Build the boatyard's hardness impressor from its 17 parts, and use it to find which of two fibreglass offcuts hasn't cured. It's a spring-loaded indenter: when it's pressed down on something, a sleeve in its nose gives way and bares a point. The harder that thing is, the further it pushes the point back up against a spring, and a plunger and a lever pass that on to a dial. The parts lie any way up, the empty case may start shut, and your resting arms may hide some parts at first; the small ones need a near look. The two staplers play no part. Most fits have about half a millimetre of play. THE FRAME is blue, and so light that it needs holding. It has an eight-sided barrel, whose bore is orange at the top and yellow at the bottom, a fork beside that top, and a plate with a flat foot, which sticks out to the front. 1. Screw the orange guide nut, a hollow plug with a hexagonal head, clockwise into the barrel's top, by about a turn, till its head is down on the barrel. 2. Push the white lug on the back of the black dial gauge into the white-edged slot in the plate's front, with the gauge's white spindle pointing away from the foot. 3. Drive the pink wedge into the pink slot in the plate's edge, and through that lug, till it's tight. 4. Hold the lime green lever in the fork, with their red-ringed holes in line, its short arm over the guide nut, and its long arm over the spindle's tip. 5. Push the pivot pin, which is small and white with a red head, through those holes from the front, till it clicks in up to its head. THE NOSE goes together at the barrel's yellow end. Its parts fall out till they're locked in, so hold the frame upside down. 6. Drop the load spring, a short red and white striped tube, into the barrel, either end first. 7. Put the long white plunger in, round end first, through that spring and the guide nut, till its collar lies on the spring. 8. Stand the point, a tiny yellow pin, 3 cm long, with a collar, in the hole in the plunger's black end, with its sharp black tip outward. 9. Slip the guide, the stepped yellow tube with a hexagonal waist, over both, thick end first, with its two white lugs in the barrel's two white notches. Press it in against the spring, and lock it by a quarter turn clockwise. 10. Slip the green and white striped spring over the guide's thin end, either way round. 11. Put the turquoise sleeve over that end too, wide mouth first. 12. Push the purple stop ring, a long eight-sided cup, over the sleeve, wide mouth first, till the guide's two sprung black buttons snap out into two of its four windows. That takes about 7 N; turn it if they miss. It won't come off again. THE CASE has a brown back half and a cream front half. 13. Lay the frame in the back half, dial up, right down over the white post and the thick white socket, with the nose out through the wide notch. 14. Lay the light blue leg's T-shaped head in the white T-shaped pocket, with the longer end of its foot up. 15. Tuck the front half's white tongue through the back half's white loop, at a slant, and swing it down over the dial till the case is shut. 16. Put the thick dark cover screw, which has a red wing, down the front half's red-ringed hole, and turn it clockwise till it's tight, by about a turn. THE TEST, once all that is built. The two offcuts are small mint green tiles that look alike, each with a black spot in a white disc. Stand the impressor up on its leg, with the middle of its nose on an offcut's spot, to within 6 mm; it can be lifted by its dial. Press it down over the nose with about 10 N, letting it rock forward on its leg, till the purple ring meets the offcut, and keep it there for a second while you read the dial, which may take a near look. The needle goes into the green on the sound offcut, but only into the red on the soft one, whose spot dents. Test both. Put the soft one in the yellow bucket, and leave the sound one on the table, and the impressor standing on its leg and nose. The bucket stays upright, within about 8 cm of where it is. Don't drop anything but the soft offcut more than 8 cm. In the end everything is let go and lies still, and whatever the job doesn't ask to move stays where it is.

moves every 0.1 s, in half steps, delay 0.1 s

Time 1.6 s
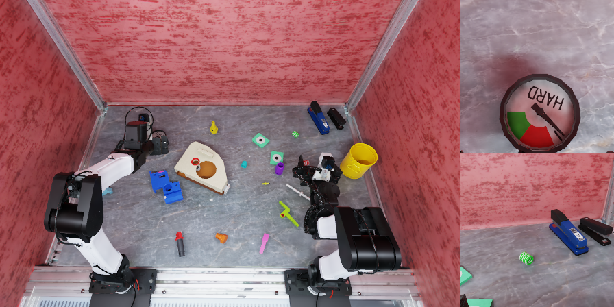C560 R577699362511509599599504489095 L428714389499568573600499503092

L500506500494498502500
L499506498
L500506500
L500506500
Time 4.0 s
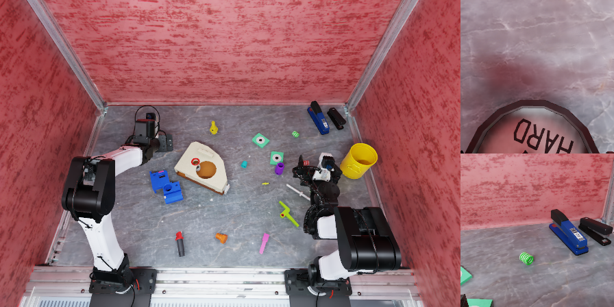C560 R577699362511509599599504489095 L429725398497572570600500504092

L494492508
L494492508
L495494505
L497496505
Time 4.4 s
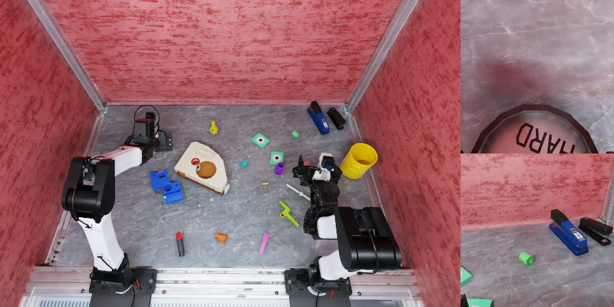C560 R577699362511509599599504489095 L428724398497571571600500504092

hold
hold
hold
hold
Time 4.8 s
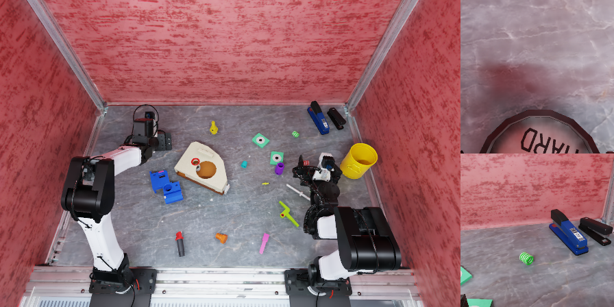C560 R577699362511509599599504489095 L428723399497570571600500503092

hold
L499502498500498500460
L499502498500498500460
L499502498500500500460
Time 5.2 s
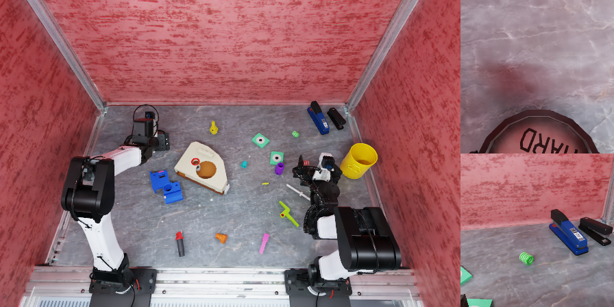C560 R577699362511509599599504489095 L428723399498570571600500503070

L499502498498500499460
L499502498498500499460
L499502498498498501460
hold
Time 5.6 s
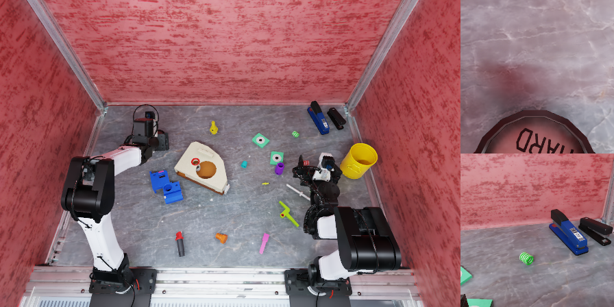C560 R577699362511509599599504489095 L428723399498570572600500503068

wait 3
L499486498
L500470500500500500490
L517436493500504500490
L534402486502508499490
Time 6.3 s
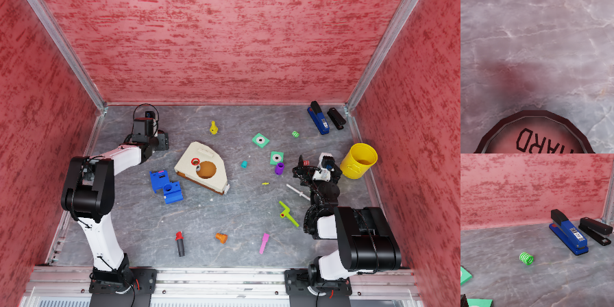C560 R577699362511509599599504489095 L428723399498572570600500503068

L555370474506512498490
L571348463510516497490
L585358449508520498490
L588380435504520499490
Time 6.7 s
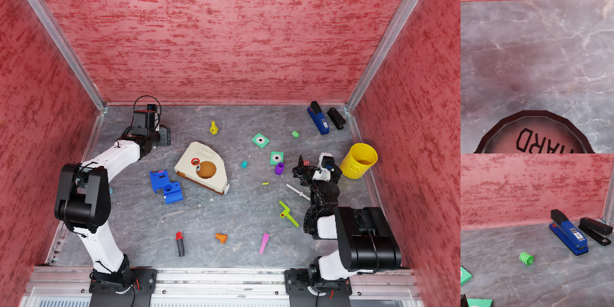C560 R577699362511509599599504489095 L435708395502571570600500497068

L582420431499520498490
L576446432499518498490
L568460439499516498490
L565472438500516500490
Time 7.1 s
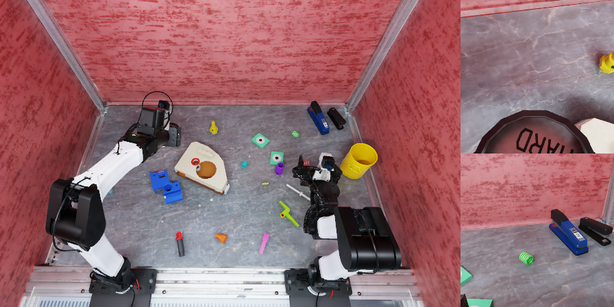C560 R577699362511509599599504489095 L450697387510571569599500485068

L566480433500516500490
L566486431502516499490
L564486434502516499490
L563484436503514497490
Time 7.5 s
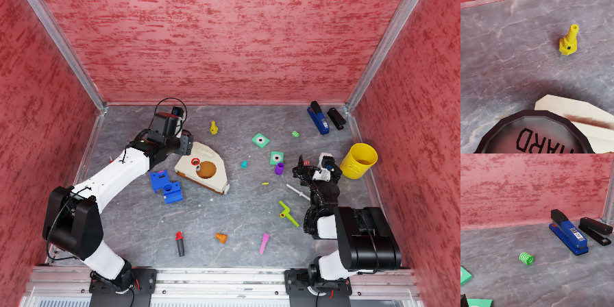C560 R577699362511509599599504489095 L462696378517573566597500475068

L561482437503514497490
L563482436505514496490
L563482436504516499490
L562484439504514499490
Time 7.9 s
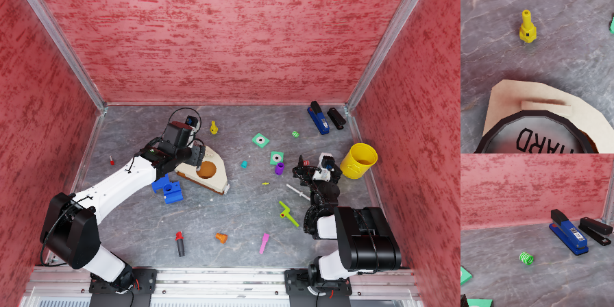C560 R577699362511509599599504489095 L473696368524573564594500465068

L562484441503514497490
L560486441503514497490
L560486441503514497490
L560486439503514497490
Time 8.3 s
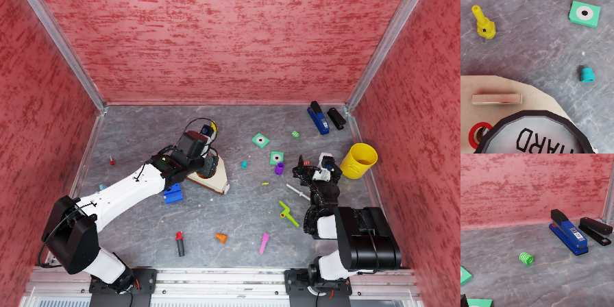C560 R577699362511509599599504489095 L486695359531574560589500455068

L560486439503514497490
L558486440505514496490
L558492442505514496490
L558498442503514497490
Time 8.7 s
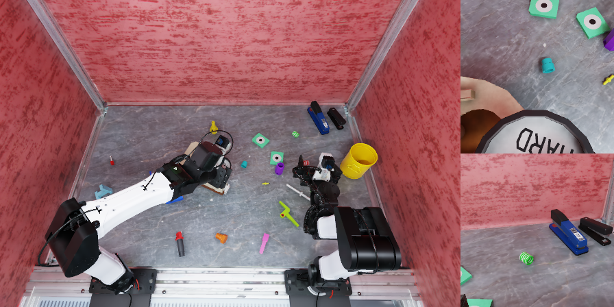C560 R577699362511509599599504489095 L497696350537574557584499446068

L559504446503512497490
L559522450503512497490
L558538454503510497490
L555546459503510497490
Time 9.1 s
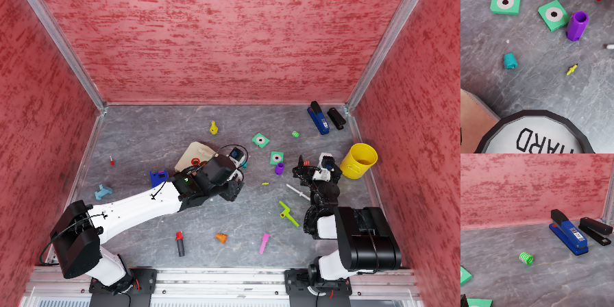C560 R577699362511509599599504489095 L507697340542574553578499438068

L550556463503508497490
L547558468505508495490
L542556471505506495490
L532540480505504495490
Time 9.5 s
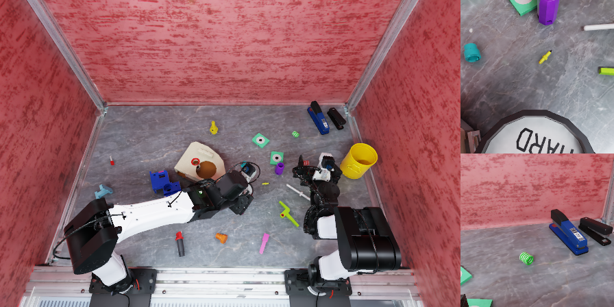C560 R577699362511509599599504489095 L515707333545575549574500432068

L526530488506502492490
L519524493506500492490
L513528494506500492490
L512530492505500495490
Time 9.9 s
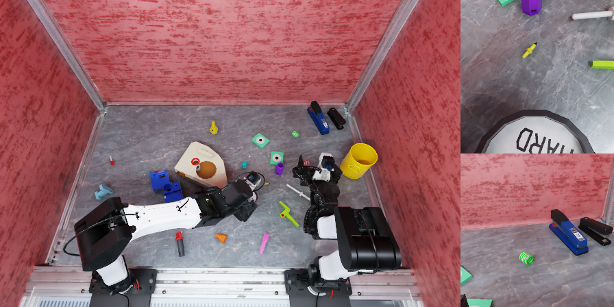C560 R577699362511509599599504489095 L518714331547574548572500431068

L510524493505500495490
L510518493505500495490
L509514493505500495490
L507514494
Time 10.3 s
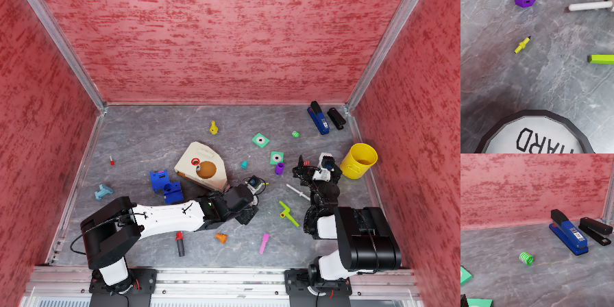C560 R577699362511509599599504489095 L520718329547574548571500430068

L505516495
L504516493
L500512494
L501506496
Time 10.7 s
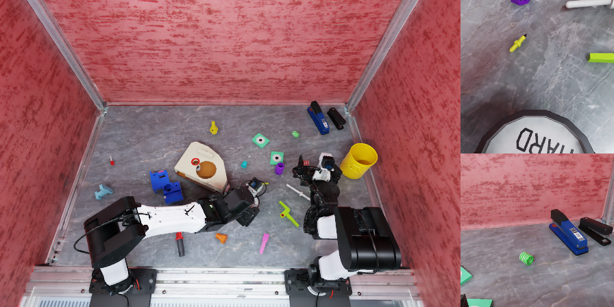C560 R577699362511509599599504489095 L520720329548573548571500430068

hold
hold
hold
L499502498
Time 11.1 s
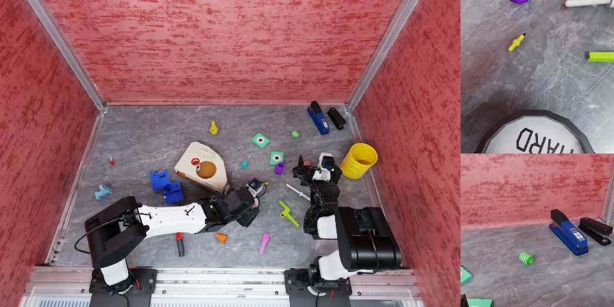C560 R577699362511509599599504489095 L521720329548573548571499430068

L499504496
L499502498
hold
hold
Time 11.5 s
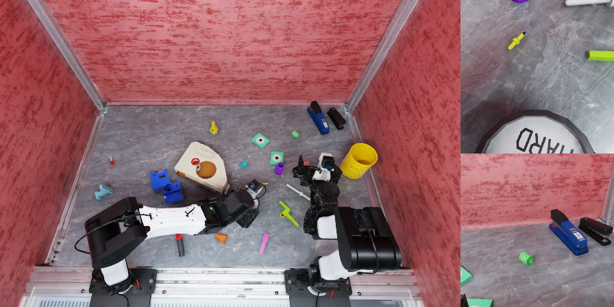C560 R577699362511509599599504489095 L520721328548572549571500430068

hold
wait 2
L497504503495500504490
L495508505493500504490
L495514504490500507490
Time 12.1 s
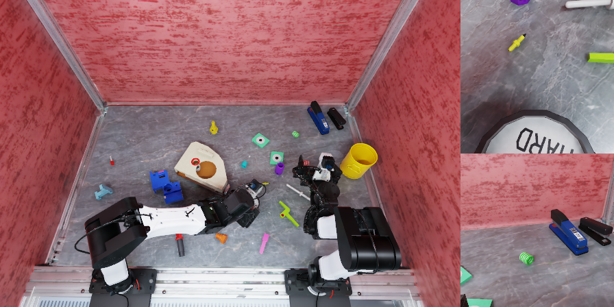C560 R577699362511509599599504489095 L520721328548572549572500430068

L500514500486502508490
L502506501487502506490
L503500503490502503490
L501500502494502502490
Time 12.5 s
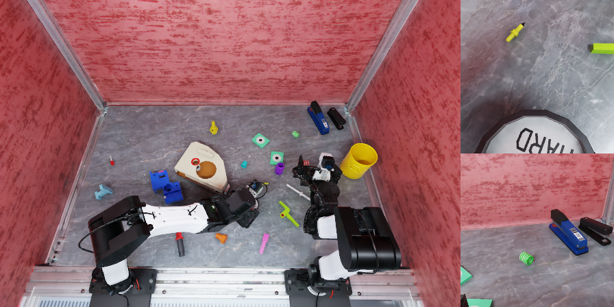C560 R577699362511509599599504489095 L520723328546576546571499430068

hold
hold
L501500502498500501523
L500498500500500500523
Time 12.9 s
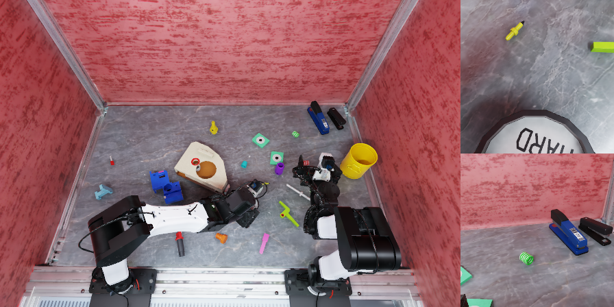C560 R577699362511509599599504489095 L520723328546576546571499430069

L493486490502500499521
L488474479
L462446477500498500500
L436416479501492502500
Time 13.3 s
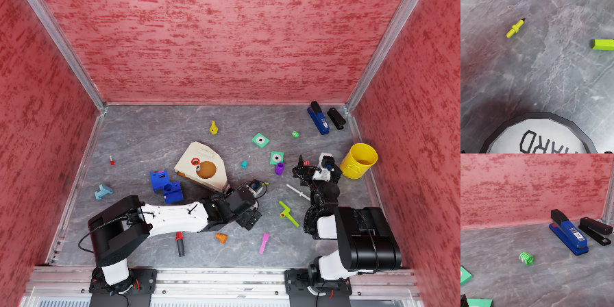C560 R577699362511509599599504489095 L519723328545577545571499430089

L408404499499482504500
L388412517496474507500
L380446532492470515500
L385468535490472517500
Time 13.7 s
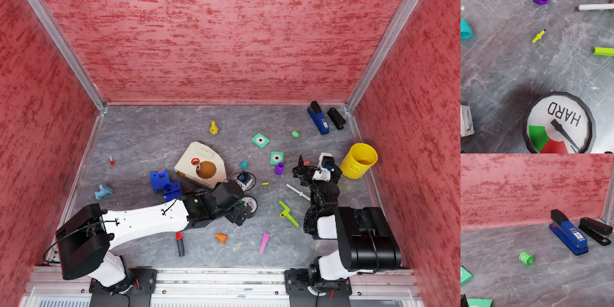C560 R577699362511509599599504489095 L509708328543577548576497435089

L398472529492476515500
L432476515496484509500
L434474517496484507491
L432474524497482505491
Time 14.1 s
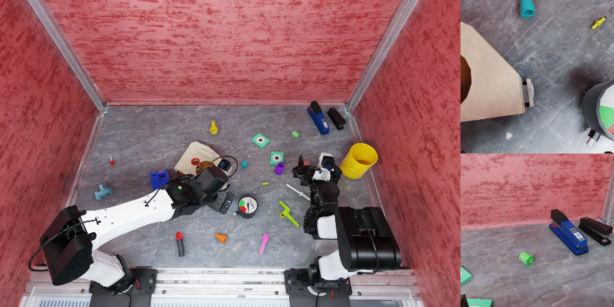C560 R577699362511509599599504489095 L494706334531582548584500446088

L418474532495478505494
L436474523499484502500
L440476517497486503492
L437482518497486503492
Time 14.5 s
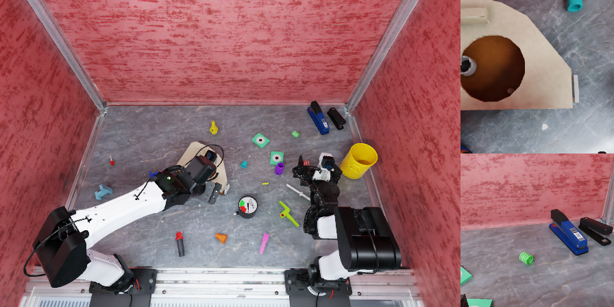C560 R577699362511509599599504489095 L483704339522585548590502456080

L424482524495484504500
L439482520498488501500
L439480513496488501493
L437480512496488501493
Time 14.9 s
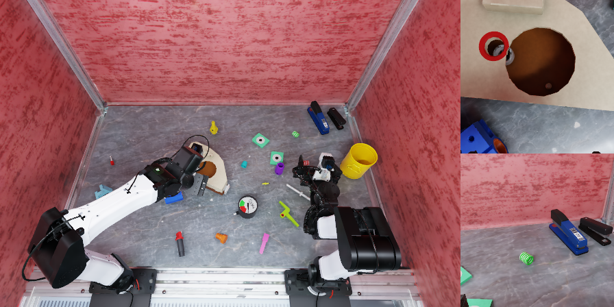C560 R577699362511509599599504489095 L472705344515587547594502466073

L423482516495486504500
L439482511497490503500
L442482508497490503493
L438482509496488501493
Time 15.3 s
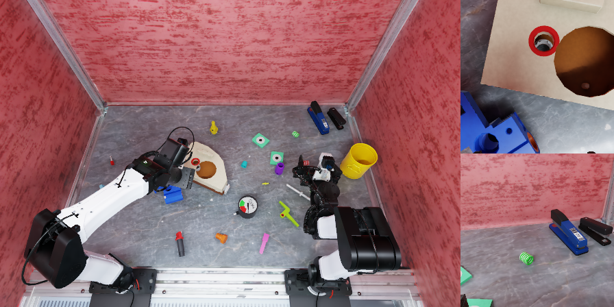C560 R577699362511509599599504489095 L461704347509589544597502476067

L423480514494484502500
L439482511497488503500
L443482512494488502492
L440486515492488502492
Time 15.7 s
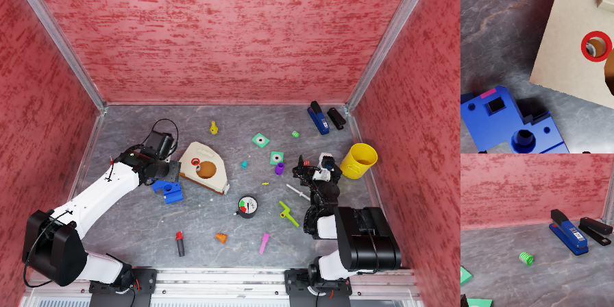C560 R577699362511509599599504489095 L450703351504591542599502487060

L426490523490484503495
L442498515491488505500
L447504511488490503493
L441502513488488501493
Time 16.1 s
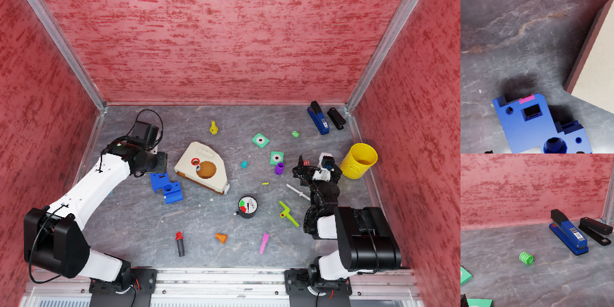C560 R577699362511509599599504489095 L439701355499592539600502498053

L427498523488484501500
L442498515490488503500
L446502509490490501493
L442504508487490499493
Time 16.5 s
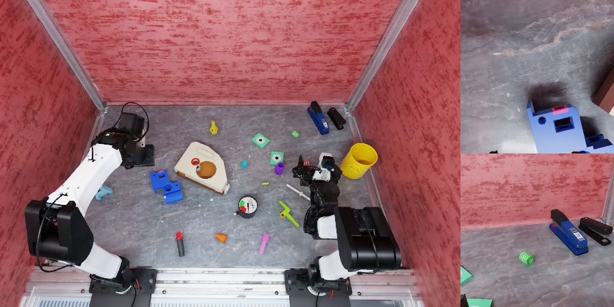C560 R577699362511509599599504489095 L428701360496593535600502508047

L427504515487486499500
L440502509490490501500
L445506503490490501492
L443508504487490499492
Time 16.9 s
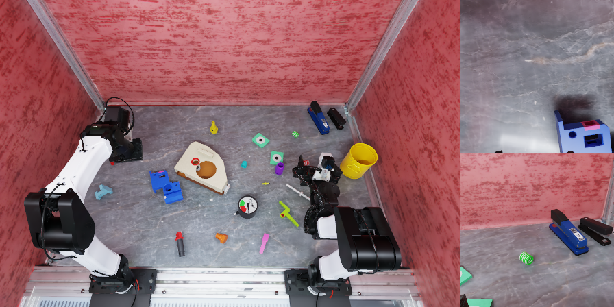C560 R577699362511509599599504489095 L417702363493595531598501518041

L428512510487486498500
L443510504489490499500
L446518501489490499495
L447522503489490497495
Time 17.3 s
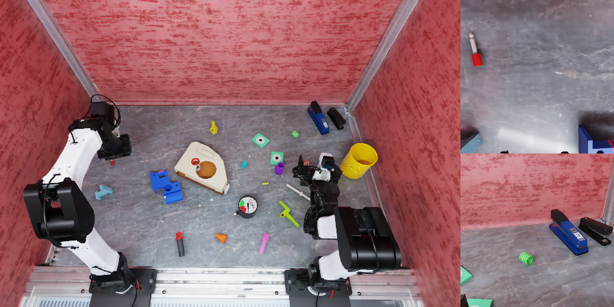C560 R577699362511509599599504489095 L406703366492596526596501528034

L434528510489486497500
L445522505491490496500
L452528505491490496500
L454534507491490496500
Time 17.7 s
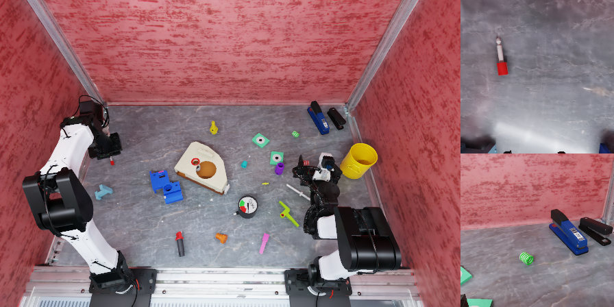C560 R577699362511509599599504489095 L396707368491597522593500536031

L449542512491488496500
L458538506491490496500
L468536503493492498500
L481530505
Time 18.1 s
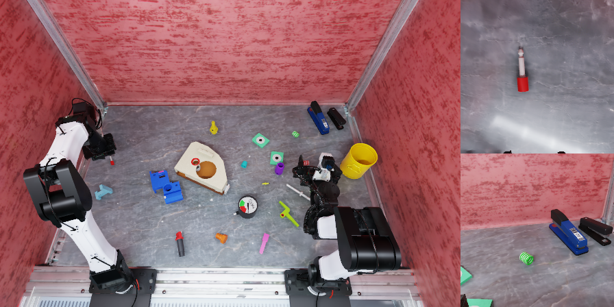C560 R577699362511509599599504489095 L388713370492598517591500543031

L485528506498498499500
L485528506
L485524504498498501500
L489520505
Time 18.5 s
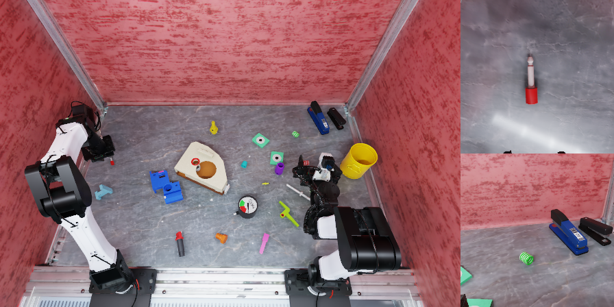C560 R577699362511509599599504489095 L385718371492599515590500545031

L491518505500498500500
L491518505
L490518503
L490518501498498499500
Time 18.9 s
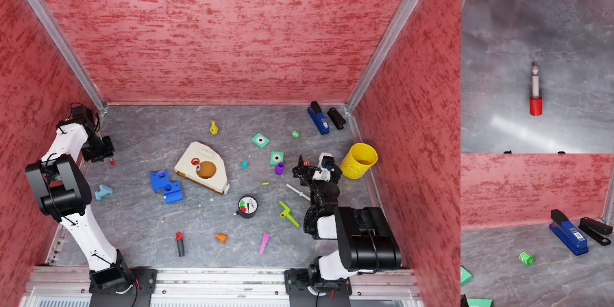C560 R577699362511509599599504489095 L384720372492598516589500546031

L496514499
L499508498
L501504498
hold
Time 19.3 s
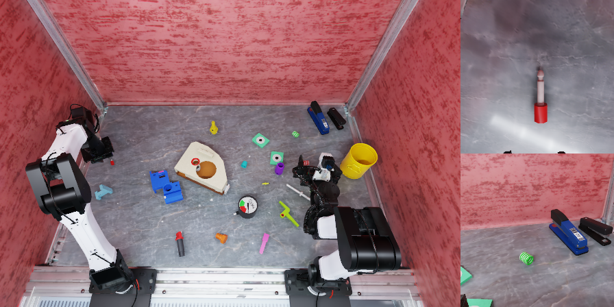C560 R577699362511509599599504489095 L382722372492599515589500546031

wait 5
L505520503
L508536506501500502500
L510544507
L511548503
L507542504
L507536504
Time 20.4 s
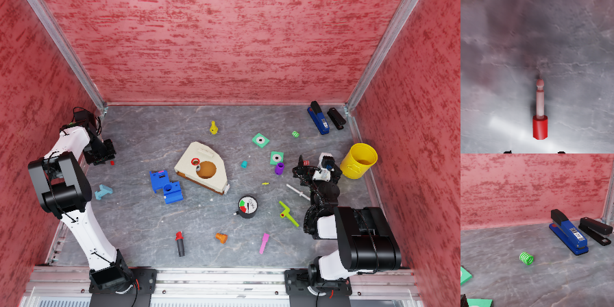C560 R577699362511509599599504489095 L382727373492599515588500547031

L507530502
L508526500
L508526500
L508528498
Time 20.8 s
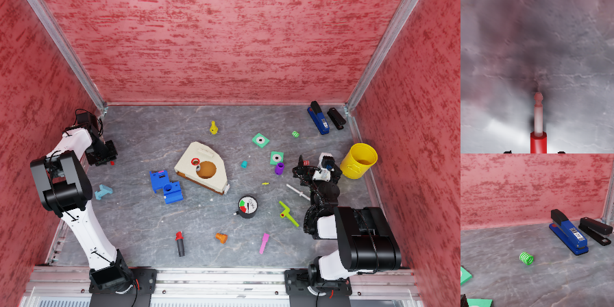C560 R577699362511509599599504489095 L382730374492598516588499547031

L508530498
L509526495
L509520495
L510514493
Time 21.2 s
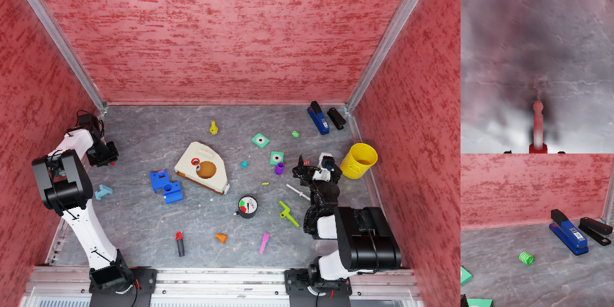C560 R577699362511509599599504489095 L382733375492598516588499547031

L510512493
L510512491
L510512491
L509510493
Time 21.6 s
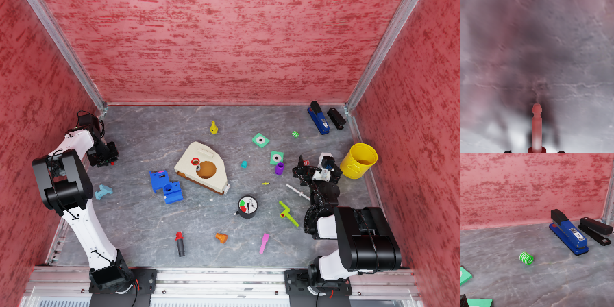C560 R577699362511509599599504489095 L382734375492598516588499547031

L505506496
hold
hold
hold
